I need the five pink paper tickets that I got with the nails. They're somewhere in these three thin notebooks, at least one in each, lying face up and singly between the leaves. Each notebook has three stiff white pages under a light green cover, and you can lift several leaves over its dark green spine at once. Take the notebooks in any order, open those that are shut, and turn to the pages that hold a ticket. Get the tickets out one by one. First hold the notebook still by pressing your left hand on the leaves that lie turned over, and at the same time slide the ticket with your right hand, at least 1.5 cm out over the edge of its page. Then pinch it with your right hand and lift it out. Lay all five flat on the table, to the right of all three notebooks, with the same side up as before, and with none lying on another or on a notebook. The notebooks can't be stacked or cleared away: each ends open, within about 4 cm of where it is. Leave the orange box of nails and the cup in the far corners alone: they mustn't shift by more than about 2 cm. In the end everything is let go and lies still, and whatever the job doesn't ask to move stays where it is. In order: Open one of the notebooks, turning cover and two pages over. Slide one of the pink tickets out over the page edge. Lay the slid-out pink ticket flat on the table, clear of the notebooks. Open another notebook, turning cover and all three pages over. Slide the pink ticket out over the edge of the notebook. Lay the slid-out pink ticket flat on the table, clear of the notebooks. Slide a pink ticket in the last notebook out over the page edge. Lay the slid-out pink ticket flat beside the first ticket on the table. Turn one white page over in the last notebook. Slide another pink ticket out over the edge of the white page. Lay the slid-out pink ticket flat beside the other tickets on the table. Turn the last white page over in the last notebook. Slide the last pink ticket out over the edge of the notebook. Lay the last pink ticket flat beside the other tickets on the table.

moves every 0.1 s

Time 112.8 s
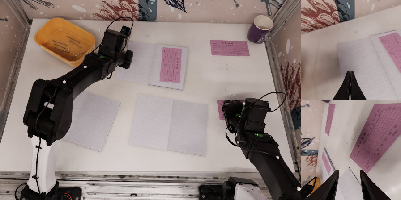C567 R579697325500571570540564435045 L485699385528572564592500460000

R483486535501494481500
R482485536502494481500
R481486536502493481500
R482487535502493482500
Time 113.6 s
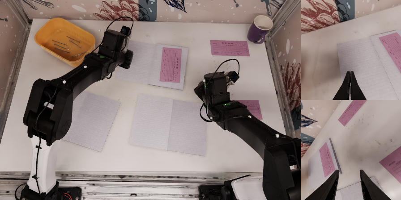C567 R561695345508571570570546446045 L485699385528572564592500460000

R478493531497491481500
R479495528497491482500
R478496528496491481500
R478497527495491480500
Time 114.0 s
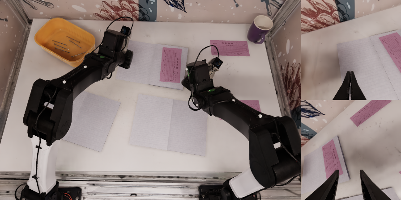C567 R551694355511571569582533453045 L485699385528572564592500460000

R478497526495491481500
R478497526495490481500 L500511500
R478498525495490480500 L500522500
R479499525495491480500 L501530500
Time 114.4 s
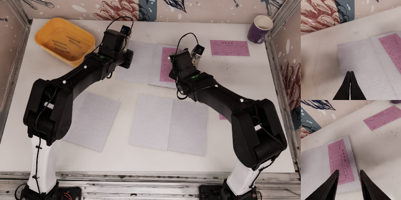C567 R541694365514571569591519462045 L486699386529571565591500460000

R477500525494490480500 L500536499
R479500524494490480500 L499540497
R482500522494491481500 L499538496497500501500
R490501514495494484500 L499531496
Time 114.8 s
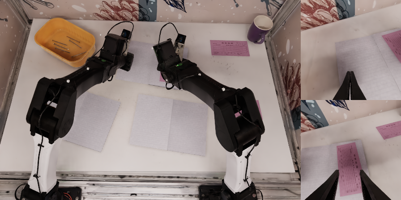C567 R531694374517571569596505472045 L486705386529571565591500460000

R493506507495495486500 L499526497
R495510504495495487500 L499525496
R495511504495495488500 L498526496
R495510504496496489500 L498528495497499501500
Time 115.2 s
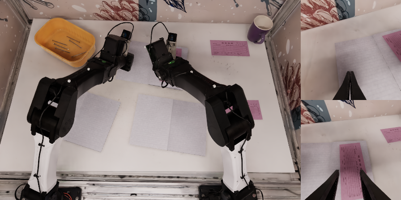C567 R528697376519571567597495477045 L486705386529569566591500460000

R496506504497497490500 L498528494497499501500
R497504504498498492500 L498527494497500501500
R497503504498498492500 L498526494496500501500
R498504504498498493500 L498525495497500501500
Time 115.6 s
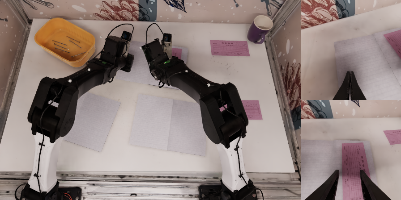C567 R526699377521571567598490480045 L486707386529570566591500460000

R498504504498498492500 L498525495497500501500
R499503503498498493500 L498524495497500501500
R501501502499499494500 L498524495496499501500
R503500501499500496500 L497524494496499501500
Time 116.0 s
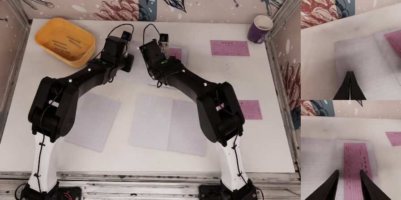C567 R524701378521571567598487483045 L486707386529569566591500460000

R503499501499500496500 L497524494496499501500
R503499501499500497500 L498523494497500501500
R503499501499500497500 L498521494497500501500
R503499501499501497500 L499514496
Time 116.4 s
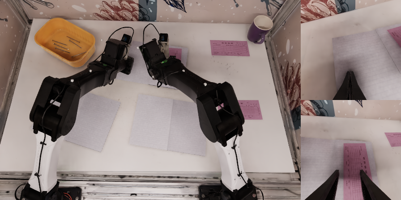C567 R525700378522571567597486483045 L486711386529570565591500460000

R503500500 L499508498
R502501500 L499508497
R502501499 L498508496
L498508496
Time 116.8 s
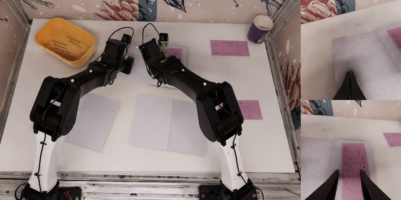C567 R525700378524571566597483482045 L486711386529570566591500460000

L498508496497500501500
L498508496497500501500
L498508496497500501500
L498508496497500501500
L498507496497500502500
L498507497497499501500
L498507497497500501500
L498507496497500501500
L498507496
L498507497
L498506497
L499505498
R498506503501498501500 L499505498
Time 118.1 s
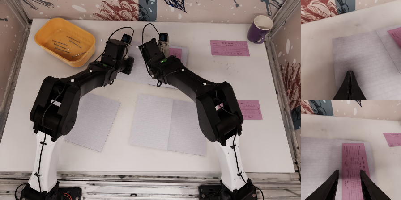C567 R525700378524571566597483482045 L486711386529570565592500460000

R496511505500496501500 L499505498
R494517507500494500500 L499505498
R494523507499493500500 L499505498
R495525505499494501500 L499505498
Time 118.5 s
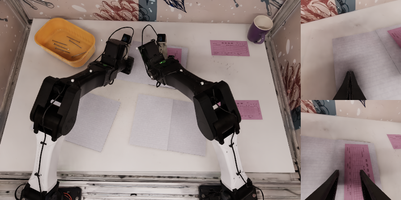C567 R523703380522570568598483486045 L486711386529570565592499460000

R496524502499495501500 L499505498
R502521499499497501500 L499505498
R507519498 L499505498
R514515497 L499505498
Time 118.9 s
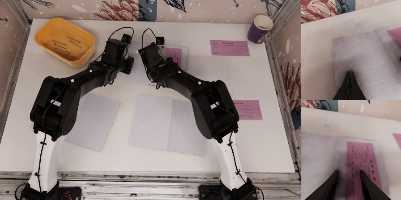C567 R523707381520570569598483488045 L486711386529570565592499460000

R518511497 L499505498
R523510495 L499505498
R528510492496499500500 L499505498
R533509491495500499500 L499505498
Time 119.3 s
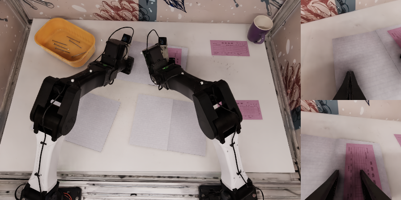C567 R525708382517568572599487489045 L486711386529570565592499460000

R536509490495500498500 L499505498
R535509489494500497500 L499505498
R534509488494500497500 L499505498
R533509487494500497500 L499505498
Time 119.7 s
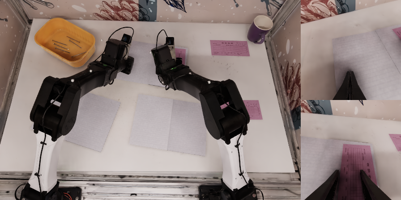C567 R532707382517567572599488489045 L486711386529570565592499460000

R533509486494500497500 L499505498
R527506487494500497500 L499505498
R520503488494499497500 L499505498
R515502488494499497500 L499505498
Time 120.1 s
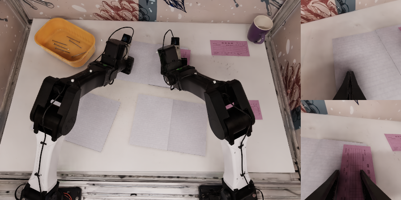C567 R536707382517567572598487488045 L486711386529570565592499460000

R512500488494499497500 L499505498
R512496488494500498500 L499505498
R510491488494500498500 L499505498
R508483489495500498500 L499505498
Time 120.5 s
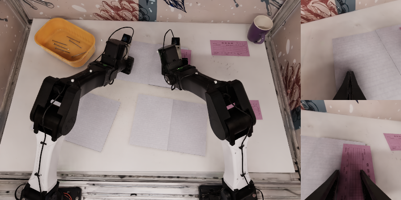C567 R537707380518569570598485489045 L486711386529570565592499460000

R504475492496500499500 L499505498
R503476494 L499505498
R502476497 L498505498
R502479498 L499505498
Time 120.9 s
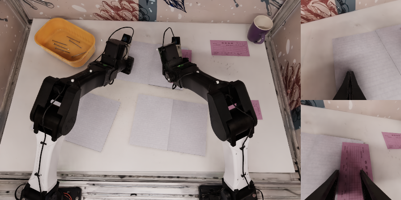C567 R538706379520572566598482490045 L486711386529570565592499460000

R502481499 L499505498
R501480501503500502500 L499505498
R501479501503500502500 L499505498
R500481501503500502500 L499505498
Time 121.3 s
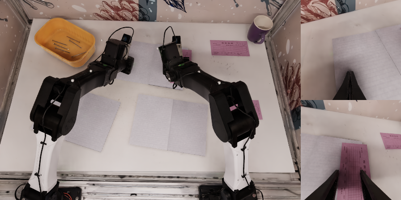C567 R538703378520572567598483490045 L486711386529570565592499460000

R500488501 L499505498
R500497500 L499505498
R501504500 L499505498
R501505499 L499505498
R501505500 L499505498
R501505500 L499505498
R500505500 L499505498
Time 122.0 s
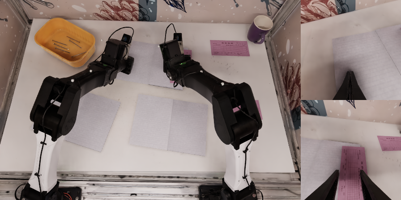C567 R538700379519570568598484489045 L486711386529570565592499460000

R500504500 L499505498
R499504499 L499505498
R499504499 L499505498
R500504500 L499505498
R504503499496498506500 L499505498
R509503498493497513500 L499505498
R513501497490496518471 L499505498
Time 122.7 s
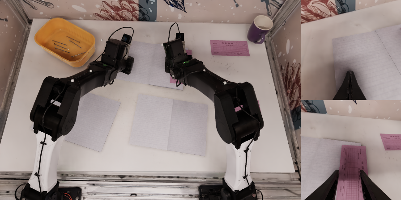C567 R540702379513575565599490491039 L486711386529570565592499460000

R514497496489495522471 L499505498
R508491494489494524484 L499505498
R503485494490493525500 L499505498
R500482495491493526500 L499505498
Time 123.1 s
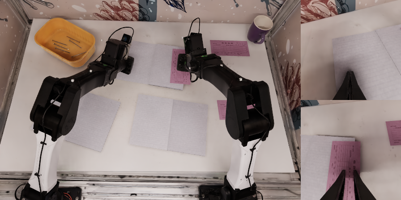C567 R547704378496583555599509493017 L486711386529570565592499460000

R500482496491493526500 L499505498
R501482495491493526500 L499505498
R501484494491492526500 L499505498
R501487492490492526500 L499505498
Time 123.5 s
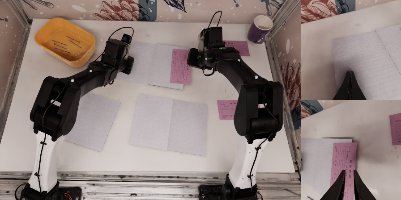C567 R552700379474584548594532494017 L486711386529570565592499460000

R501492491488492526500 L499505498
R500498490487491526500 L499505498
R500506489486490526500 L499505498
R500512485484490526500 L499505498
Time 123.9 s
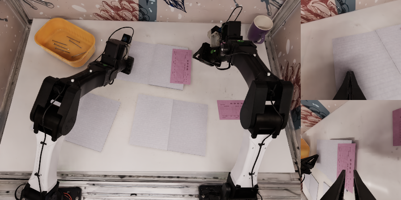C567 R557697379453579540585553494017 L486711386529570565592499460000

R499512485485490526500 L499505498
R496512486485490526500 L499505498
R493512486486490527500 L499505498
R491513486486490527500 L499505498
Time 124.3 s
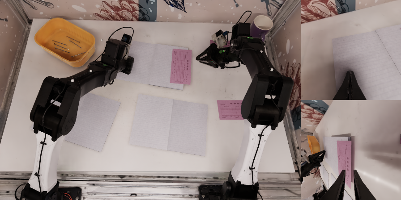C567 R560701379434570527571570491017 L486711386529570565592499460000

R490514485486490527500 L499505498
R489509486489492521500 L499505498
R487507486492494515500 L499505498
R486504487495496510500 L499505498
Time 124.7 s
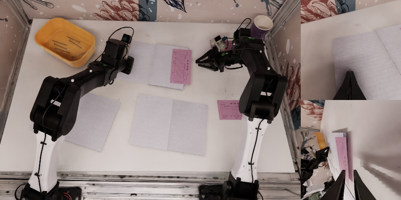C567 R559705378423561518560579488017 L486711386529570565592499460000

R486504491497497507500 L499505498
R487508493498498506500 L499505498
R487511493497498505500 L499505498
R487512493497498504500 L499505498
